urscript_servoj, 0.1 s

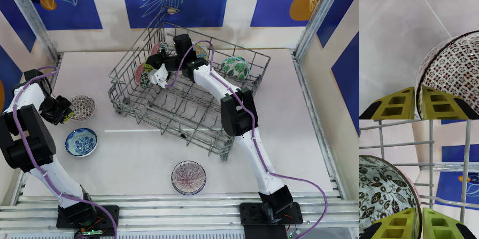R joints 29 151 135 -9 -47 -104, 538 124 163, 19 94 -29, 15 27 95, 5. L joints 23 105 75 -49 11 -26, 360 422 83, 24 -10 -96, 72 -64 25, 5. Camera -179 -4 938, 52 0 -86, -2 -100 -1
servoj([0.5010, 2.6347, 2.3573, -0.1645, -0.8235, -1.8094]) # right
rq_move(241) # right
servoj([0.4057, 1.8287, 1.3167, -0.8631, 0.1947, -0.4568]) # left
rq_move(241) # left

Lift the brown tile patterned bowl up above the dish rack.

rq_move(255) # right
servoj([0.4078, 1.8042, 1.3327, -0.8808, 0.2115, -0.4494]) # left
rq_move(255) # left
